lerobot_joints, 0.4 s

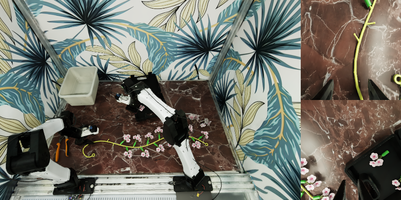R joints 39 129 126 -71 -2 -29, 387 16 137, 18 21 -96, 92 -38 9, 20. L joints 11 91 47 -49 34 95, 246 259 37, 5 -55 -83, -99 -11 1, 55. Camera -99 -74 880, 60 -2 -80, -2 -100 1
{"right_j1.pos": 38.8, "right_j2.pos": 128.5, "right_j3.pos": 125.8, "right_j4.pos": -70.8, "right_j5.pos": -1.8, "right_j6.pos": -29.2, "right_grip.pos": 21, "left_j1.pos": 11.3, "left_j2.pos": 91.2, "left_j3.pos": 47.1, "left_j4.pos": -48.5, "left_j5.pos": 34.0, "left_j6.pos": 95.5, "left_grip.pos": 58}

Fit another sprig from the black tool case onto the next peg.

{"right_j1.pos": 33.4, "right_j2.pos": 132.4, "right_j3.pos": 130.6, "right_j4.pos": -68.4, "right_j5.pos": -8.1, "right_j6.pos": -11.8, "right_grip.pos": 22, "left_j1.pos": 11.2, "left_j2.pos": 90.7, "left_j3.pos": 47.1, "left_j4.pos": -48.5, "left_j5.pos": 34.2, "left_j6.pos": 95.2, "left_grip.pos": 60}
